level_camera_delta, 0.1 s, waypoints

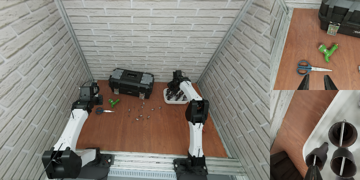R 320 756 646, -3 89 46, 48 42 -77, 4. L -268 637 460, -1 70 72, 100 1 1, 21. Camera 870, -1 77 64, 100 1 0

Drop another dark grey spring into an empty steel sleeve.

R500502500500500500496 L500500500500500500501
